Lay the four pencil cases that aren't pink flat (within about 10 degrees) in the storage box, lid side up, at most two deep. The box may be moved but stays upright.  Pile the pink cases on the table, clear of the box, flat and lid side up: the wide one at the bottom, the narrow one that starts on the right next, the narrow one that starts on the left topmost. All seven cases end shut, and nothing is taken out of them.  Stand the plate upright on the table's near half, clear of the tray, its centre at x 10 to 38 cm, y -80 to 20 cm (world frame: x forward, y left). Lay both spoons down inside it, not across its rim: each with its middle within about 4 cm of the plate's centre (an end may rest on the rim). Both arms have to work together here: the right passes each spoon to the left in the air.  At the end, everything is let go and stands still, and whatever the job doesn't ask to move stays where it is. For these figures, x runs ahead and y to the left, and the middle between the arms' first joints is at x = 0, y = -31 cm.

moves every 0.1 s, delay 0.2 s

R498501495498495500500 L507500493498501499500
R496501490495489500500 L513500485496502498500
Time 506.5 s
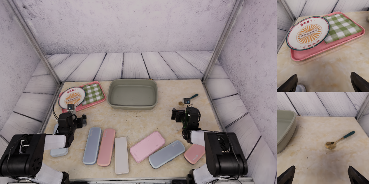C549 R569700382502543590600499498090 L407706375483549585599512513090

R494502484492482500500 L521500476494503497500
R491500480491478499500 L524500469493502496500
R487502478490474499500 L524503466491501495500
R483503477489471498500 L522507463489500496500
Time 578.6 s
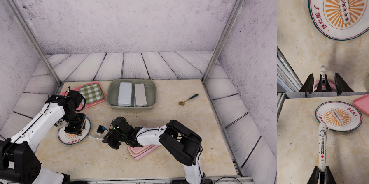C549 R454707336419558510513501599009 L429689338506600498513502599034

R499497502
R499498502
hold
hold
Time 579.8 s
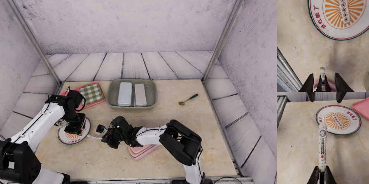C549 R453705336418557510513501599009 L429689339506600498513501599034

L505505500
L509510501
L519519499
L524525496
L521523495
L515522497
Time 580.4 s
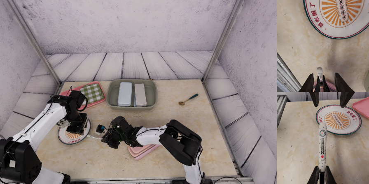C549 R453706336418557510513501599009 L432691340506600499514500599034

L511521498500497500500
L509522496
L508519497
L505516496
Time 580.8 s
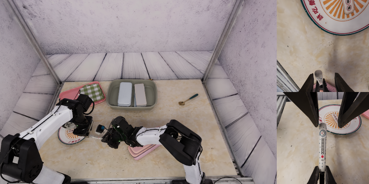C549 R453706336418557510513501599009 L436697339506600499514500599034

L503514495
L502514494
L501514493
L501514492
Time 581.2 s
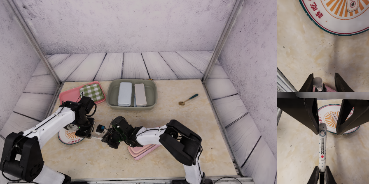C549 R453706336419557511513500599009 L437701340506600499513500599034

L501513492
L502510493
L502507494
L502506494
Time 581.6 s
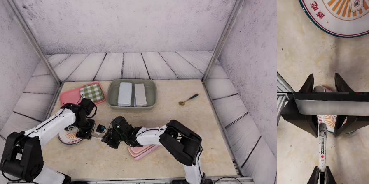C549 R453706336419557511513500599009 L437704339506600499513500599034

L501506493
L501506492
L501506492
L501504493
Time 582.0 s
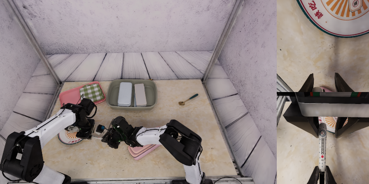C549 R453706336419557511513500599009 L437704340506600500513499599034

L501502496
L500501498
hold
hold
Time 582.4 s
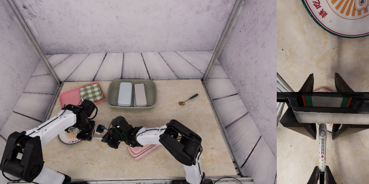C549 R453706336419557511513500599009 L438705338506600498513501599034

hold
L500500499500500500466
L501500499500500500466
L501499500500500500486
L501499501501500500489
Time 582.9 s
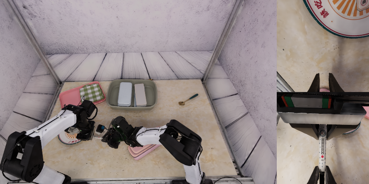C549 R454706336419557511514500599009 L438706337506600498513502599013

L501499501501500500489
L501499501501500500489
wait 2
R500499499500499500526
R500500499500499500526
R500499500501499500520
L498499500
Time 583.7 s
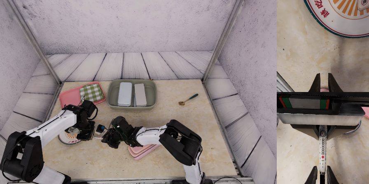C549 R453706336419557510513501599024 L438706337505600498513501599012

R501501502 L498499500
R501501502 L498499500
R501501502
R501501502
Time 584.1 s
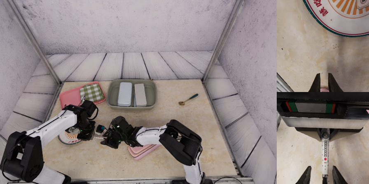C549 R453705336418557509512501599034 L438706338506600498513501599012

R507493501 L487495499500499499490
R513485500 L476492499500498499490
R523481503500505499500 L466495499499491497490
R532477505500508499500 L464501497498487495490
